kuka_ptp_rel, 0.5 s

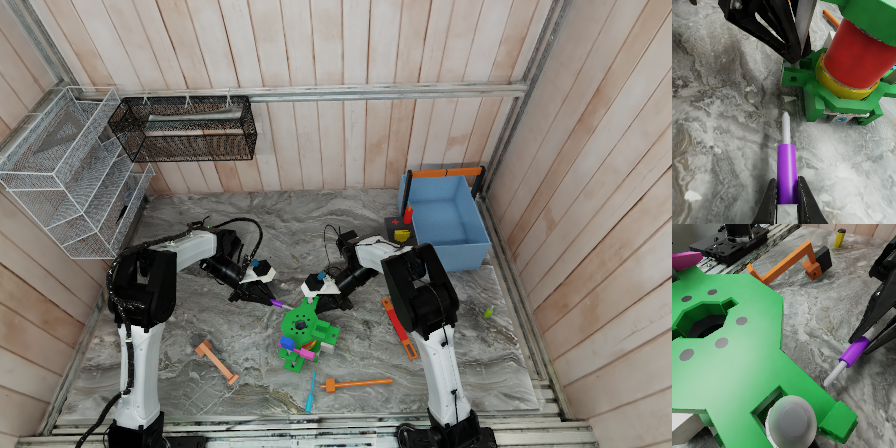R joints 23 127 85 -55 -60 -97, 296 -21 61, -40 78 -49, 89 45 -1, 12. L joints -11 135 95 -69 55 101, 341 93 38, -35 -76 -55, -93 31 17, 13. Camera -115 -96 903, 63 1 -78, -2 -100 -3

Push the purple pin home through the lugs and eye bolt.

R: GRIP(0.0)
L: PTP_REL {A1 -1.52, A2 -0.74, A3 -1.71, A4 2.91, A5 0.59, A6 -2.48}
L: GRIP(0.0)
